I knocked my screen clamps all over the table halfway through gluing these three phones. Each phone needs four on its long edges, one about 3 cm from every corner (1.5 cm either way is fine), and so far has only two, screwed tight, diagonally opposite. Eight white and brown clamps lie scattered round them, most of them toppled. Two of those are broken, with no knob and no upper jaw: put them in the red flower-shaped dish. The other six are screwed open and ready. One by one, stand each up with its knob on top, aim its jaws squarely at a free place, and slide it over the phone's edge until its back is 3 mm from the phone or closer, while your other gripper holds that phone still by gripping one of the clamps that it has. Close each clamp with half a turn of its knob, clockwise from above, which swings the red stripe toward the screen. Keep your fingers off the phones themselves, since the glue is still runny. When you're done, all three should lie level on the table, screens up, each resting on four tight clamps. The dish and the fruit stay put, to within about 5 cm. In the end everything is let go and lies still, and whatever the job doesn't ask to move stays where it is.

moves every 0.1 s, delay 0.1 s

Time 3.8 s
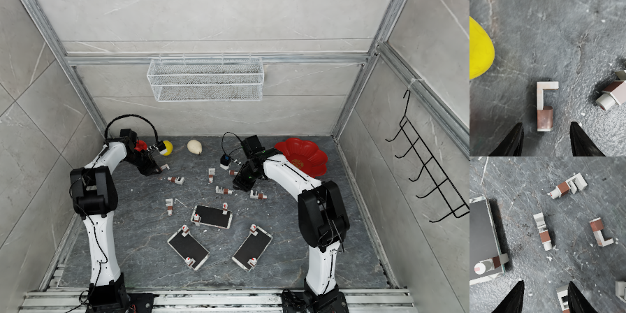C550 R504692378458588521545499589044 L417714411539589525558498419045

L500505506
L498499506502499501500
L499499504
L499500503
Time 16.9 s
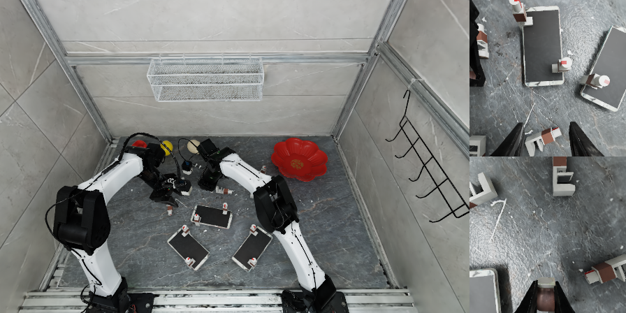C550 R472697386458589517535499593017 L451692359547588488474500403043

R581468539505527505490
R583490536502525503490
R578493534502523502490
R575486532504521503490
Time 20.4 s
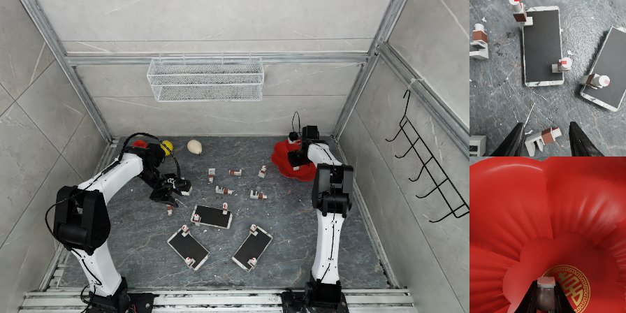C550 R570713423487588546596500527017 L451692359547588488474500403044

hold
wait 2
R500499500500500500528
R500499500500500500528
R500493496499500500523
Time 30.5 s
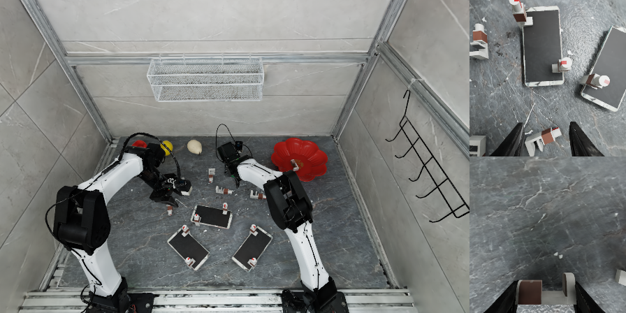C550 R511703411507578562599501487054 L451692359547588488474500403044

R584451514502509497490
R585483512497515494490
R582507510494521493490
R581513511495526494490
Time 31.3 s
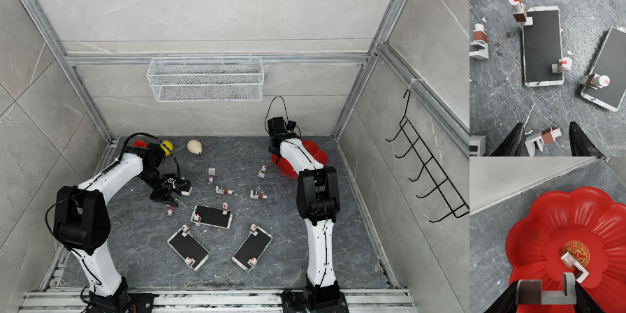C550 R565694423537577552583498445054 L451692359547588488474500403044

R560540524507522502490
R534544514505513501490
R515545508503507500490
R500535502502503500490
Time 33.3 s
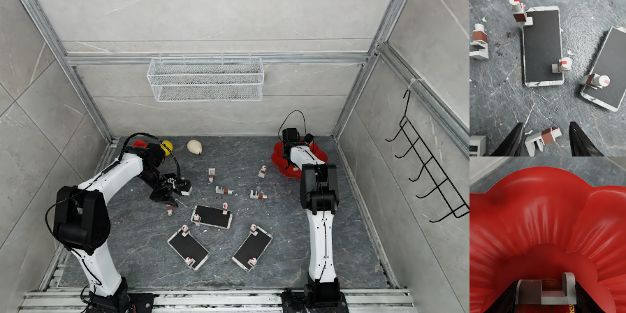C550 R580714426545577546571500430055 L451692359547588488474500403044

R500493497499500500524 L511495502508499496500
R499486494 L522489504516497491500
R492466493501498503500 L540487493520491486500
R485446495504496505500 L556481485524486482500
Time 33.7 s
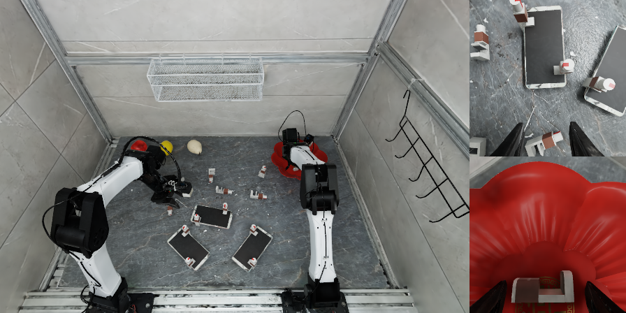C550 R580714425545578544571499429079 L454694357549587494477507403044

R466434490504479507500 L566479477521476478500
R449426487504461509500 L569478476519468476500
R440436480500446508492 L563479479513460475500
R439453479496437505492 L558479483510454474500
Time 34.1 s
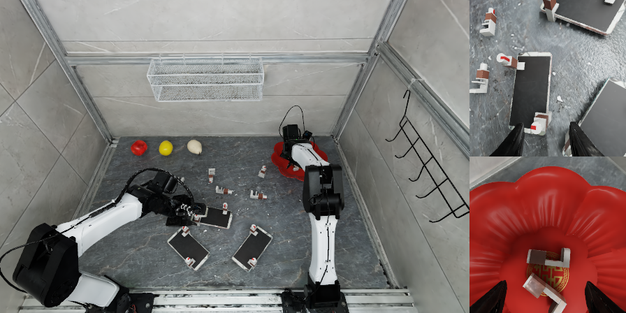C550 R571700419529581550585502448077 L474694338560579514495522402044

R441475472490432503484 L551479488506452474500
R443491460484430501489 L546479490505451474500
R445497454481430501483 L543481491505452474500
R447495452481431502488 L541483490506452474500
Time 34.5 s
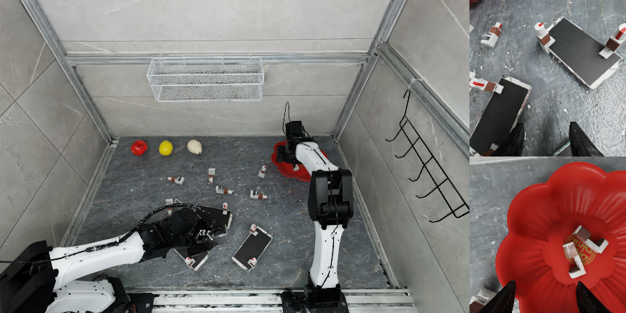C550 R557699411498590544600500505056 L489696324561571535528522406044

R449483457484431503484 L544484485507454473500
R450480459486431504490 L547483481507454471500
R453492465488434501494 L546485477506458472500
R456501469491437500500 L545484476505461472500
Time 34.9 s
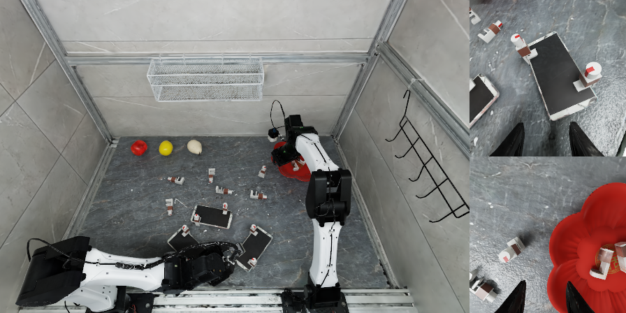C550 R545692406477594527579501562041 L504702309554564554555521419044

R468512483497454499500 L534485485499469474500
R480518494502469500500 L523488492493476477500
R489513496502483501500 L508489503494483482500
R492507497501490503500 L503489508498487486500
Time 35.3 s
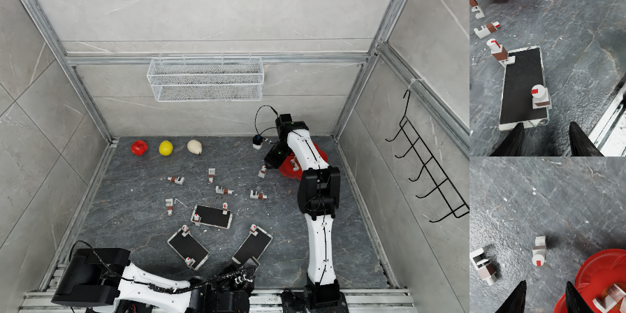C550 R539696404474595517552499585040 L513703301553559561572506431044

R492503497500493504500 L501490508501491490500
R493502496499495504500 L501490508503493492500
R493502495499496504500 L501490509503494493500
R493502495499496504500 L501490509504494493500
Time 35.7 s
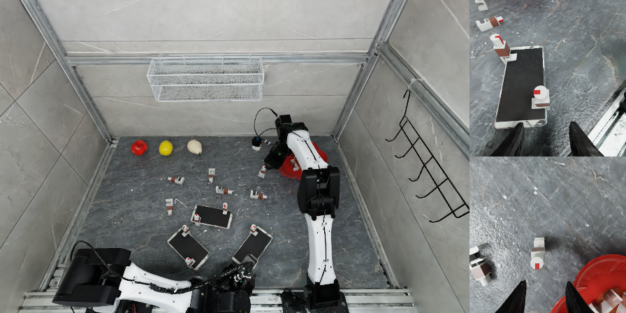C550 R539696405474595518550497587040 L513703301553559561575502434044

R493502495498497504500 L501490508504494494500
R494500495498498503500 L500491507504495495500
R496499497 L499495506503496497500
R498500497 L499498504502498498500
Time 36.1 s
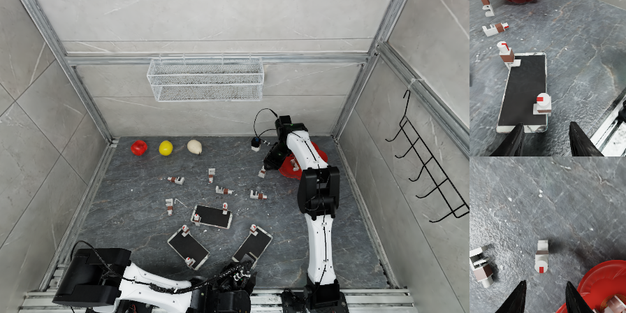C550 R537697404471594517548499588040 L514700303553554565578500437044

R499500497 L499500502
R500500498
hold
hold
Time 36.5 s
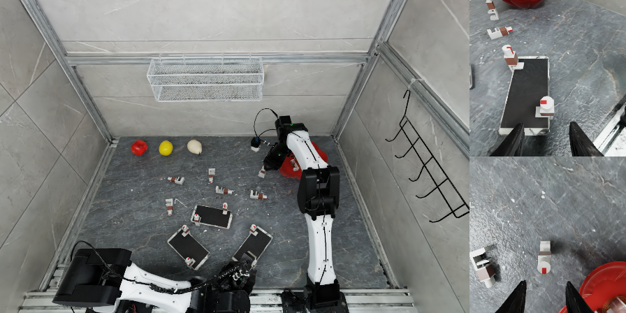C550 R537697403470594515547501588040 L514700304553553566578500438044

hold
hold
hold
R500499502
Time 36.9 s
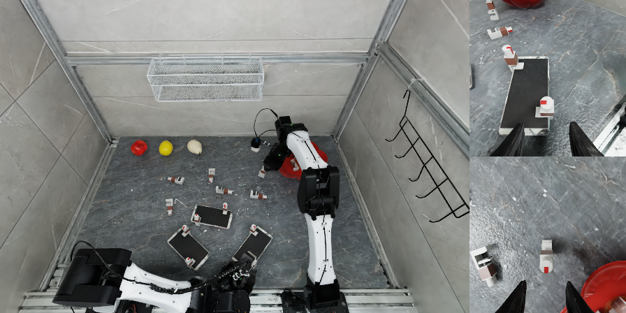C550 R537697403470594515547501588040 L514700304553553566578500438044

R500498502
R500498502
hold
hold
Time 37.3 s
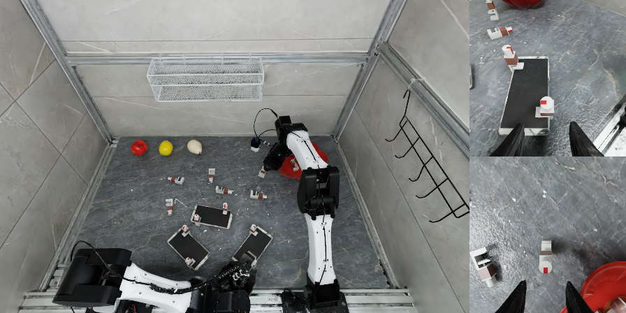C550 R537697403470594515547501588040 L514700304553553566578500438044

R497509505502499500500
R493517509503499500500
R490526510503499500500
R490534508
R493531504
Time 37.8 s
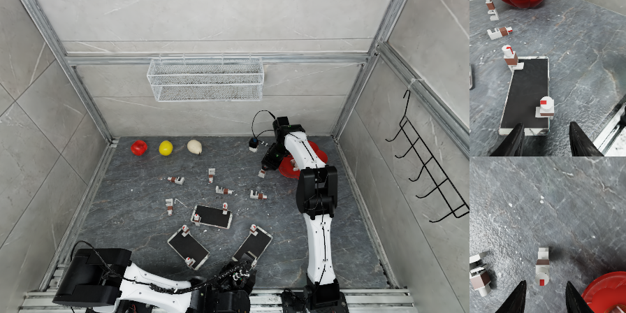C550 R534701405470594517546499589040 L514700304553553566578500438044

R497524502499501500500
R501513501
R502507500
R502505499
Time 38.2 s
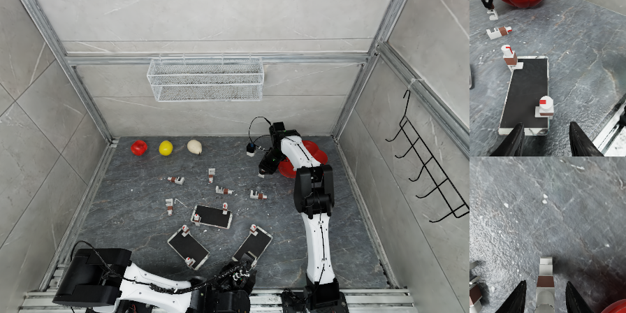C550 R533706405470594516545499589040 L514700303553553566578500437044

R502505498
R502503499
R502502499
R502502499
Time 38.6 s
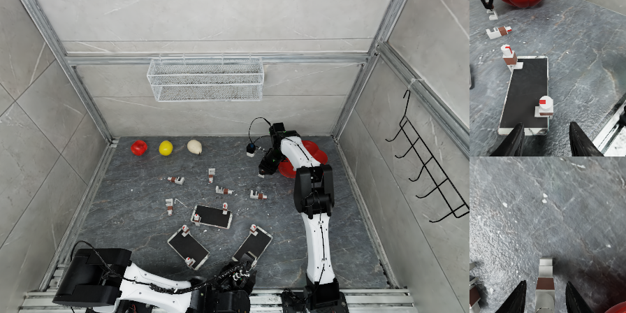C550 R533707405470594516545500589040 L514700303553553566578500437044

R502501499
R502498501
R502496501
R502495501
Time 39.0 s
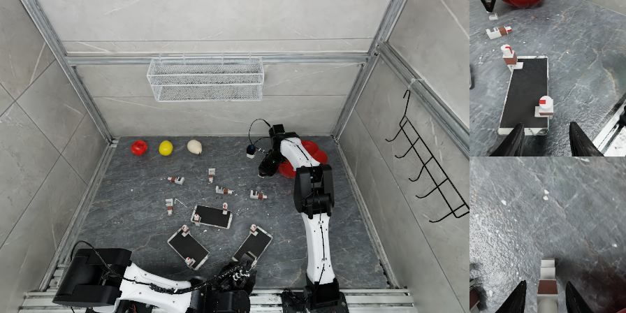C550 R533709405470594515546501589040 L514700303553553566578500437044

R502495501
R501495501
R501495501
R501495500
R501496501
R501496501
R501495501
R501495500500501500500
R500495500
R500495500
R500496500
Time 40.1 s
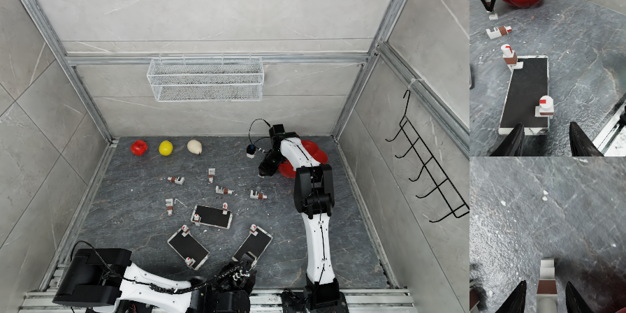C550 R533708405470594515547501589040 L514700303553553566578500437044

R501496500
R501496501
R500496501
R500496502
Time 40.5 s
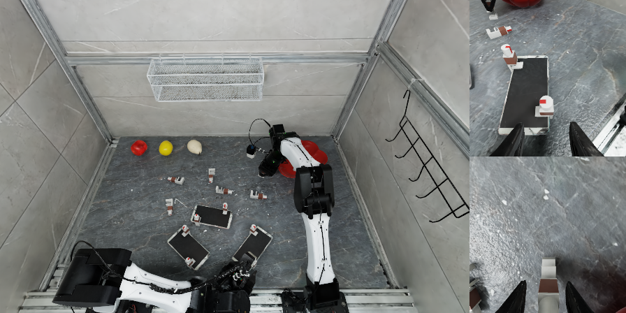C550 R533708405470594515547501588040 L514700303553553566578500437044

R500498501
hold
hold
hold
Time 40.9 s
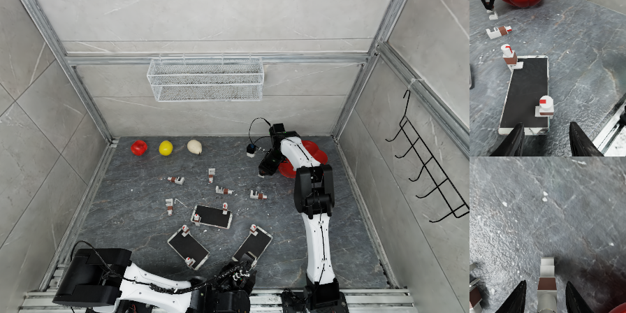C550 R533707405470594515547501588040 L514700303553553566578500437044

R500501500500500500460
R500501500500500500460
R500501500500500500482
R500502500500500500485
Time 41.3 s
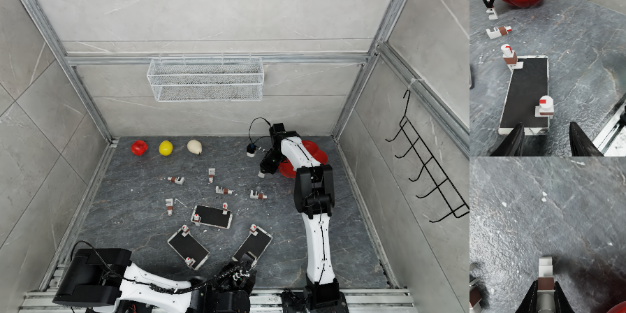C550 R533707405470594516547500588016 L514700303553553566578500437044

R500501500500500500485
R500501500500500500485
R500496496498500500490
R501490492497500500490
R502473486499500500490
R502457481503500501490
R503455463507500501490
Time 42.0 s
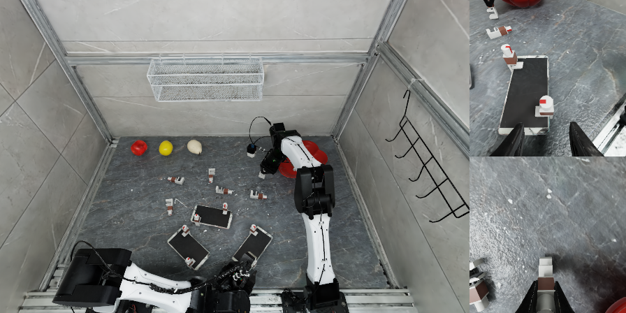C550 R533702402470594515547501588016 L514700303553553566578500437044

R505464445509500501490
R507486428505501501490
R507501428504501501490
R505513430
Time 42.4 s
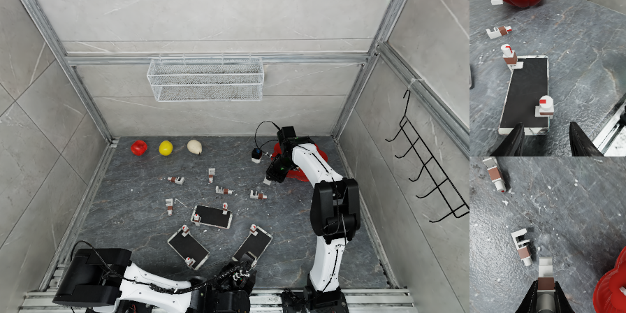C550 R537691378469593520548497588016 L514700303553553566578500437044

R504519429501500500490
R502524435
R501527441502501500490
R500531462
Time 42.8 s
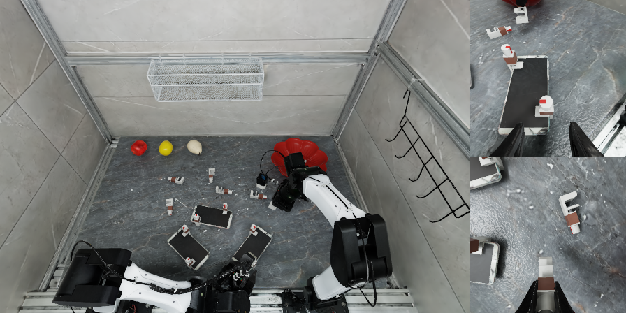C550 R540696353470593520549497587016 L514700303553553566578500437044

R498532480500501501490
R497529498499501500490
R497527503497500500490
R497523501496500500490
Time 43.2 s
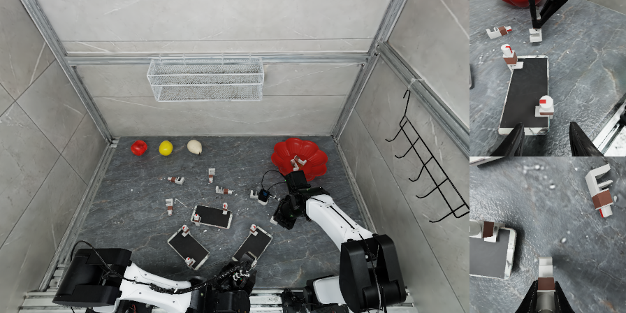C550 R540702347470593521550497587016 L514700303553553566578500437044

R498520498495499499490
R498517496495499499490
R498515496496499499490
R498515496496499499490
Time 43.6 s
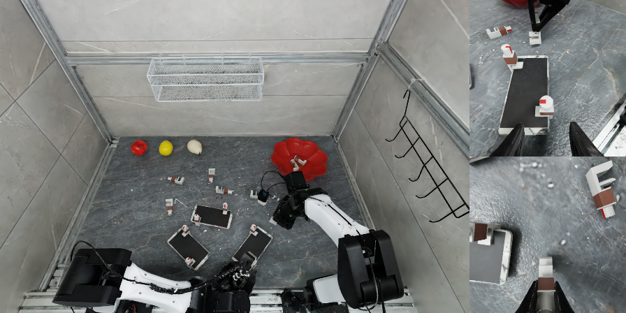C550 R540704347470593520550497587016 L514700303553553566578500437044

R498514496496499500490
R498515496496499500490
R498513496496499500490
R498508498
R498502500
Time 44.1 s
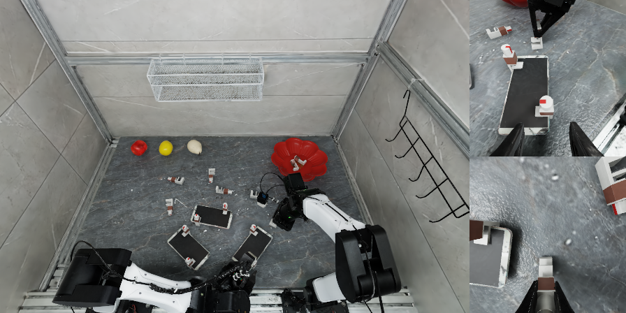C550 R540707346471594516550500587016 L514700303553553566578500437044

hold
hold
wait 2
R499499499500500500525
R500499500500500500525
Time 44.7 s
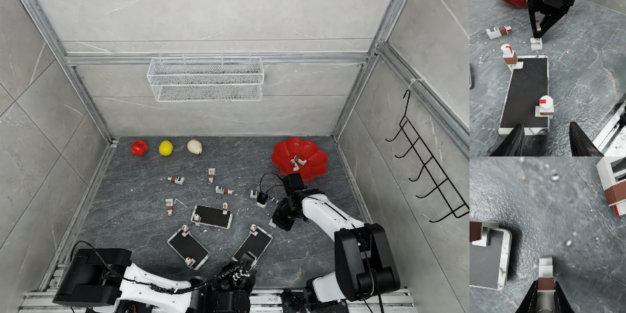C550 R540707346471594517550500587019 L514700303553553566578500437044

R508492491493497490521 L507503504499500498500
R516485482486495480500 L514507508498501496500
R517477486484487470500 L521508514498501495500
R517474491484481464500 L526505518499501494500
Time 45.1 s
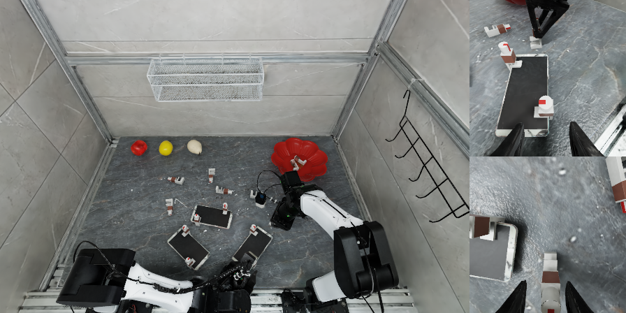C550 R540704345480598509545501589040 L515704305552554566578500438044

R511487496489483473500 L523500515500501494500
R506499498494488484500 L521495509501501495500
R509506495497494491500 L516491504501501495500
R508506497499497495500 L513491503501501496500
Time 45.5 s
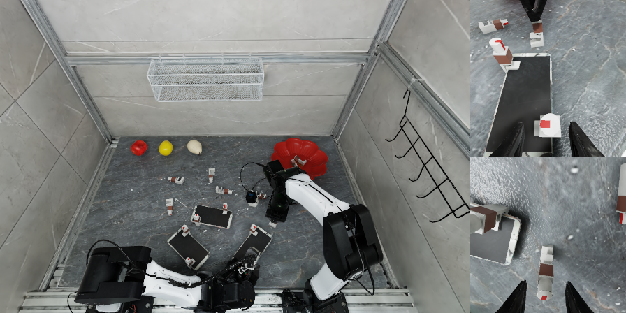C550 R539701347496600501532500595040 L518707309552554566578501438044

R507505498499498496500 L508494502500501497500
R507504497499498496500 L504498502500501499500
R507503498499498496500 L504498502
R507503497499499496500 L504498503
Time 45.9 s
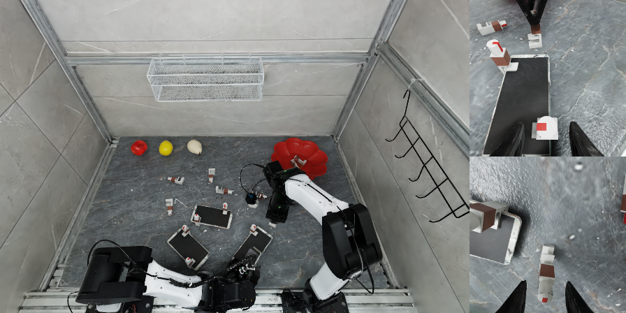C550 R539702347497600501531500595040 L518707309552554566578501437044

R507503497499499496500 L504498502
R507502497498499496500 L503498502
R506502497499499496500 L504498502
R505501497498499497500 L504498502
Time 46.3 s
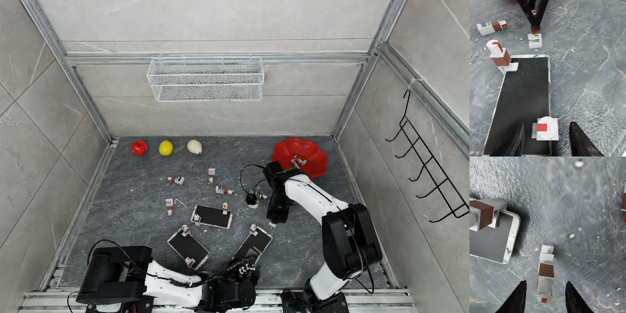C550 R540702347498600501530499595040 L518707309552554566578501437044

R503500497 L503498502
R502500497 L503498501
L503498500
L502498500
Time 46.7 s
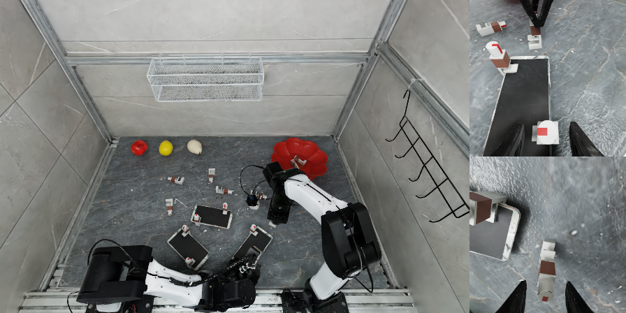C550 R541703346500600500530500596040 L518707310553554566578500437044

hold
R499499502
R499499502
R499499502
R499498502
R499498502
R499498502
R499498502
R499499502
hold
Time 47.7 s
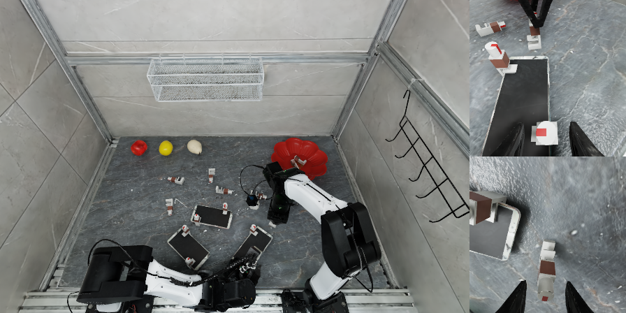C550 R541702346500600500530500596040 L519707310553554565578500437044

hold
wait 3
R500500500500500500460 L500500500500500500460
R500500500500500500460 L500500500500500500460
R500500500500500500482 L500500500500500500477
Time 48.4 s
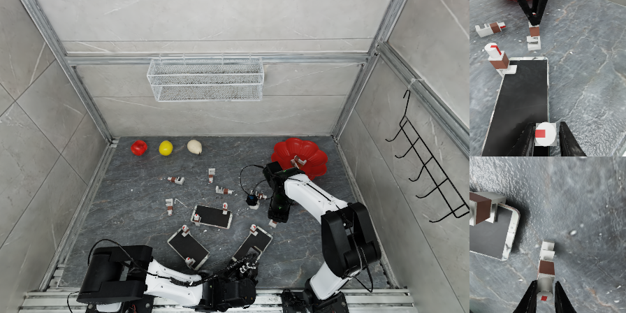C550 R541702346500600500530500596014 L519707310553554565578500437017

R500500500500500500487 L500500500500500500484
R500500500500500500487 L500500500500500500484
R500500500500500500487 L500500500500500500484
R501494497499500500490 L500494500501500499490
R502489494497500499490 L499488499502500499490
R503478487497499498490 L500486499502500498490
R504469479498499497490 L501485499503500498490
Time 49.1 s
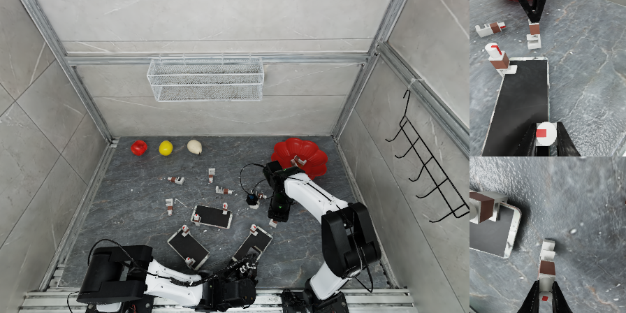C550 R541700346501600499530501596014 L519707310553554565578500437017

R505471454496503492490 L500491499
R506473432496506489490 L500496499502500500490
R503489430498512489490 L499496499
R503507436498517490490 L499496499
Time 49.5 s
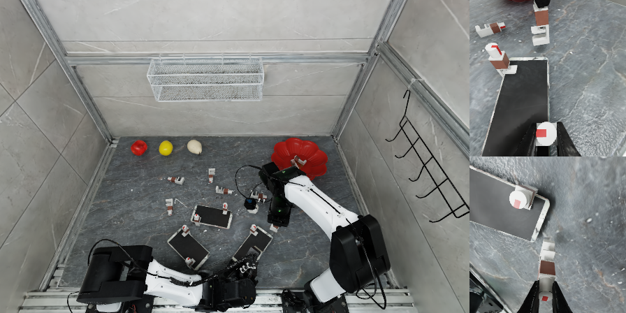C550 R539692331506600497529501596014 L519707310553554565578500437017

R502523467499518494490 L499496499
R498531494502516497490 L499496500
R500525505503512499490 L499496500
R500519506503507499490 L499496500
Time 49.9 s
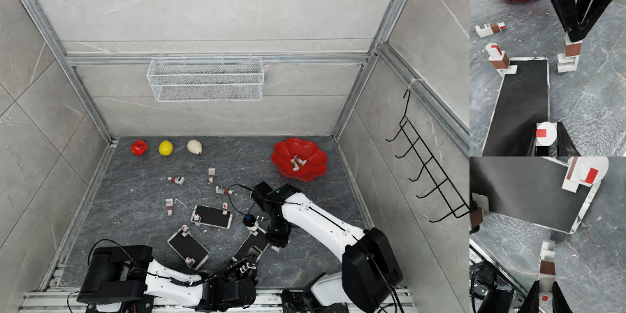C550 R538699323510599493541502591014 L519707310553554565578500437017

R503510502502504499490 L499496501
R505506499501503498490 L499496501
R505505498500503498490 L499496501
R506505497500502498490 L499496501
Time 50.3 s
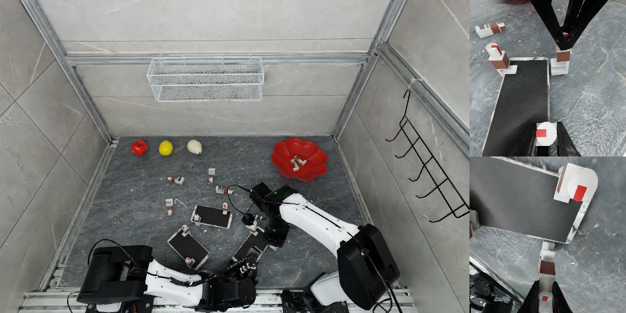C550 R537700324509599494542501591014 L519707310553554566577501437017

R506505497 L499496501
R506505497 L500496500
R506505497 L500496500
R505504498 L501496500
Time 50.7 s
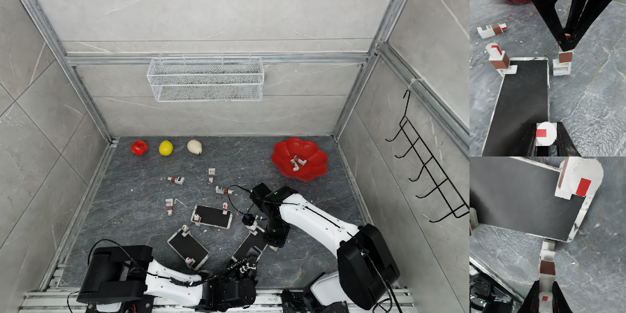C550 R538701323510599494543501590014 L518707310552553566578502437017

R503502500 L501497500
L501497500
L501497500
L501497500
